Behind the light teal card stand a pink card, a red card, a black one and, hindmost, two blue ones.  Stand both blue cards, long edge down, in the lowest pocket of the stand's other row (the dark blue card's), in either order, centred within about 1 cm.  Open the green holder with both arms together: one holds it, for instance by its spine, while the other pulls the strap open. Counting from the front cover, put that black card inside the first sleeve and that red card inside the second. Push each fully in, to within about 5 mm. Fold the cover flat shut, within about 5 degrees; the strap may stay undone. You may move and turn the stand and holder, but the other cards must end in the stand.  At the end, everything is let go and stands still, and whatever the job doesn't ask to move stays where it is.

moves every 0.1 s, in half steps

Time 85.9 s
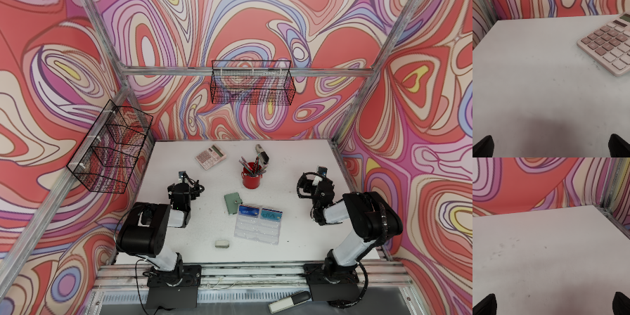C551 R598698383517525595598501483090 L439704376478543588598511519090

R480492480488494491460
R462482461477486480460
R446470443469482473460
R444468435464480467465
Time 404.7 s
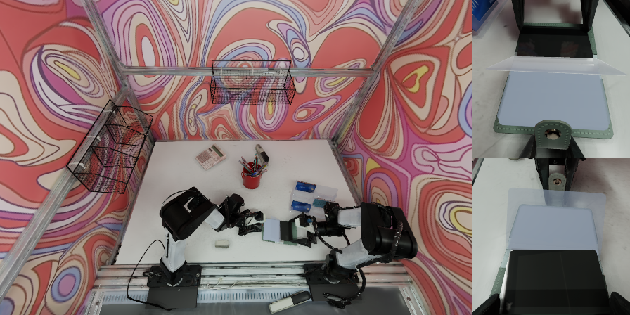C551 R564717321414550510510497599084 L532720327585551491491498400021

R505502494
R505502494493500501500
R502502493493500501500
R499504493493500501500
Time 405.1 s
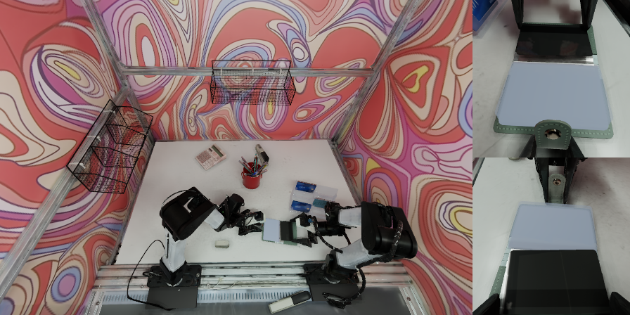C551 R564717321414550510510496599084 L532720327585551491491498400021

R498504494493500501500
R496504495493500501500
R496504495493500501500
R495504496493500501500
R495504496493500501500
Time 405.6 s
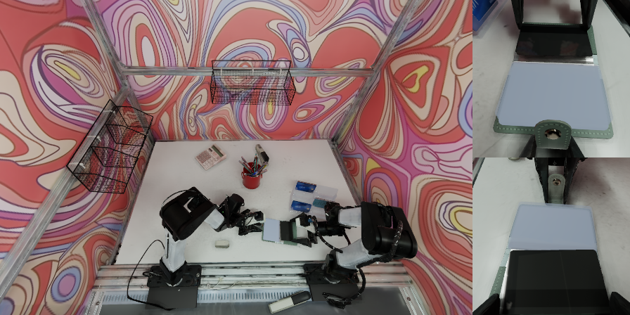C551 R564717321414550510510497599084 L532720327585551491491498400021

R493504498
R495504496
R495504496
R496504495
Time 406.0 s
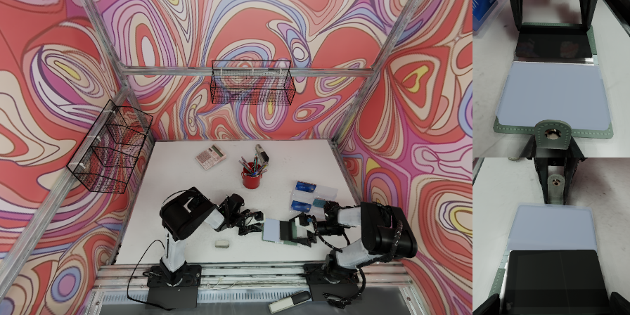C551 R564717322414550510510497599084 L532720327585551491491498400021

R496502495
R498502494
R498502494
R498502494
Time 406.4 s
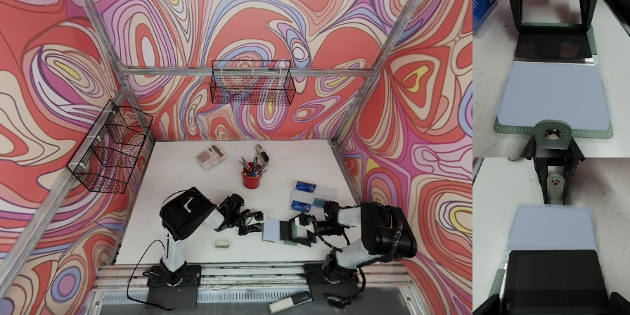C551 R564717322414550510510498599084 L532720327585551491491498400021

R498502494
R498502494
R499502496
R499502496
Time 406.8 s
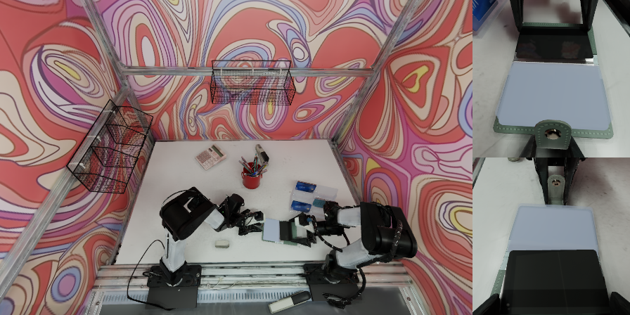C551 R563717321414550509510499599084 L532720327585551491491498400021

R499502496
R499502496
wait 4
R498500501
R496500501
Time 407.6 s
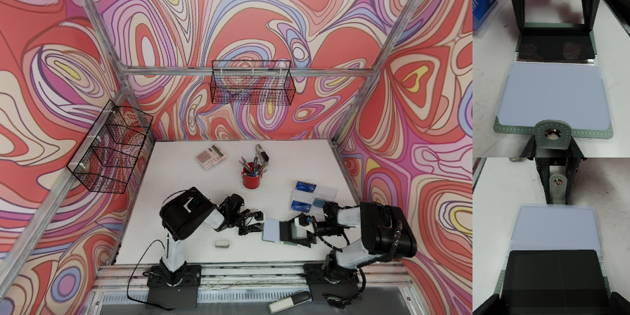C551 R563717321414550508510500600084 L532720327585551491491498400021

R496500501
R497500502
R498500507
R499498508
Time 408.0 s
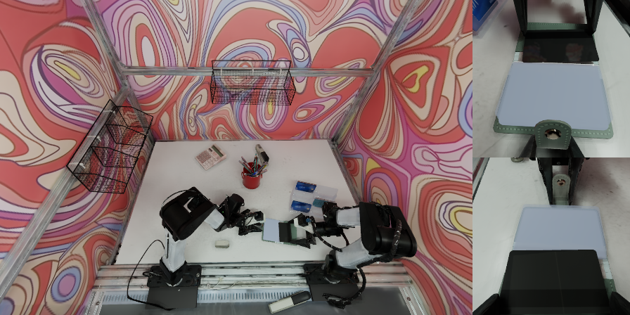C551 R562718320414550507510502600084 L532720327585551491491498400021

R497498510506502501500
R499498508507502499500
R499498508507500499500
R500496510507500499500
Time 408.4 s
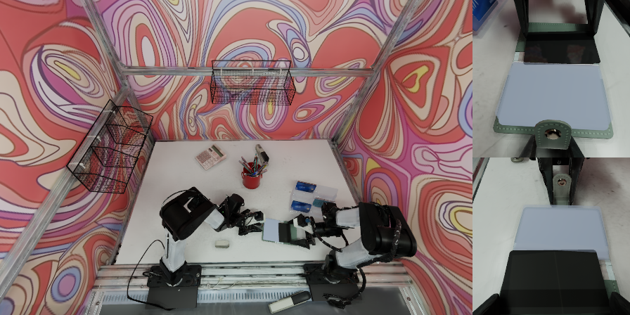C551 R562718320414550507510503599084 L532720327585551491491498400021

R501496512507500499500
R503496510507500499500
R502496509506500498500
R501496507
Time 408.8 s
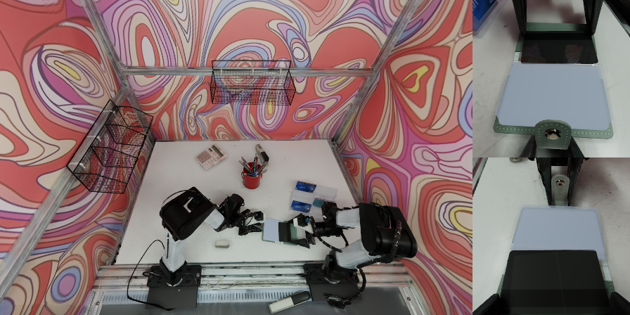C551 R562718321414550509510500599084 L532720327585551491491498400021

R502498506
hold
hold
hold
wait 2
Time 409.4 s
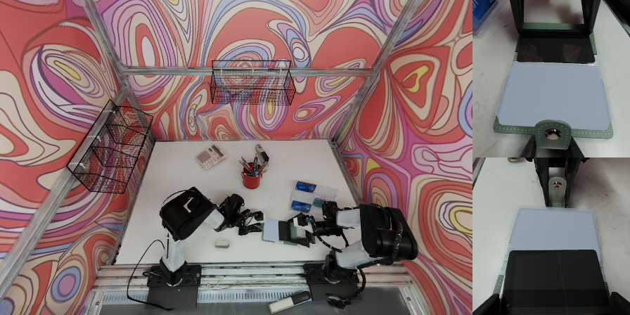C551 R562717321414550509510499599084 L532720327585551491491498400021

hold
R499504498
R500504497
R500504497
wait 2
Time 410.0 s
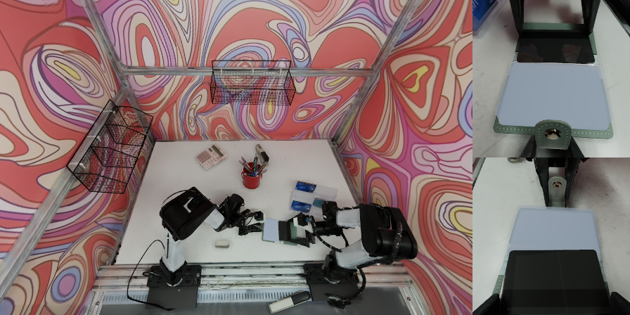C551 R562717321414550509510499599084 L532720327585551491491498400021

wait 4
R499504498
R500504497
R499504496
R499502496
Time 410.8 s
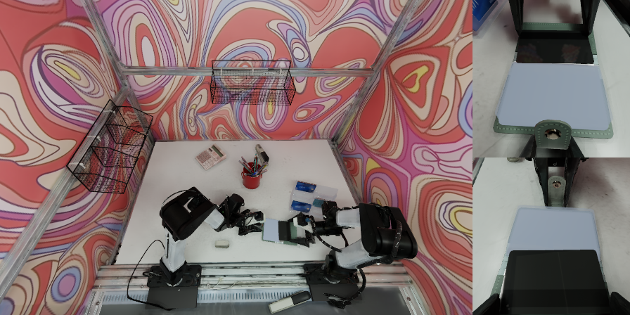C551 R562718322414550509510499599084 L532720327585551491491498400021

R500502497
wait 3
R499500498
hold
R497500500
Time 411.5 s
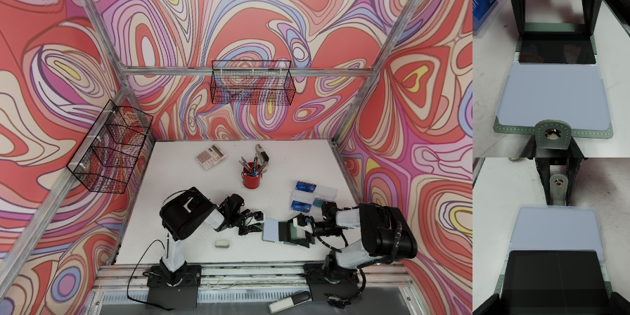C551 R562718321414551509510500599084 L532720327585551491491498400021

R497498502
R495498504
R495498504
R497498502
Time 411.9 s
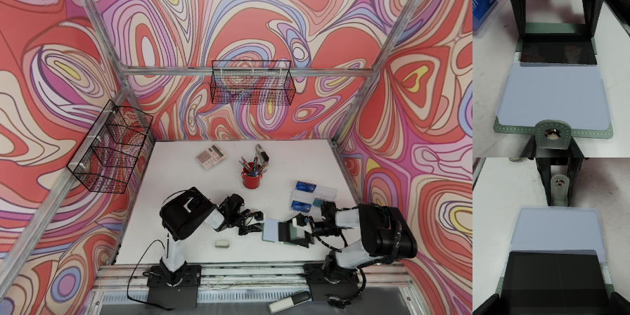C551 R561718321414551508510501600084 L532720327585551491491498400021

R500496503
R500496503
R500496503
R500498503
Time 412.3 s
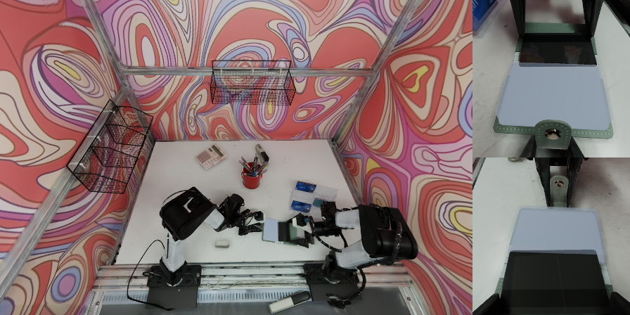C551 R561718321414551509510500599084 L532720327585551491491498400021

hold
hold
hold
R498498501
R497500502
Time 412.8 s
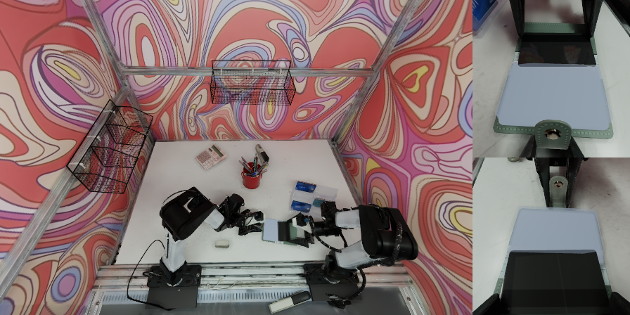C551 R561718321414551509510499600084 L532720327585551491491498400021

R496500501500502500500
R496500501
R497500502500504500500
R495500504500504503500
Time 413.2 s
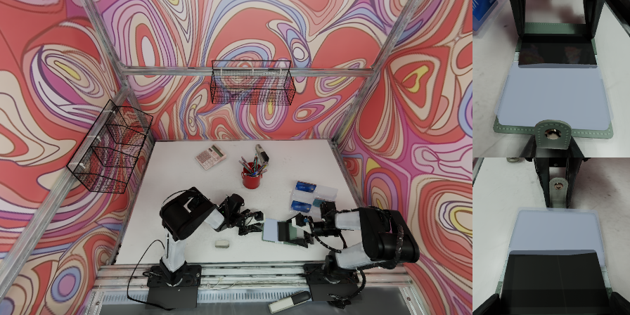C551 R560718321414551510511500599084 L532720327585551491491498400021

R495500504
R495500504501504502500
R495500504
R497500502
